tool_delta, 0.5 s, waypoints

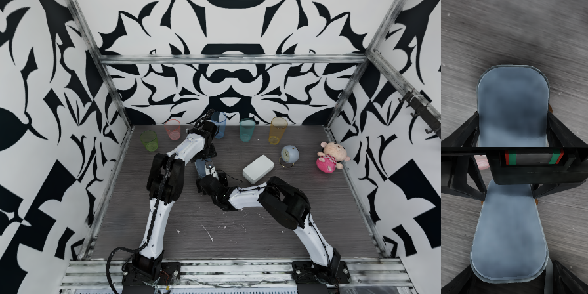R -44 870 515, -25 50 83, 95 -2 30, 89. L -84 847 617, -11 94 32, 95 0 33, 74. Camera 890, 1 78 62, 100 -1 0

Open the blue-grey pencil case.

R499495509503500501501 L500500500500500500490
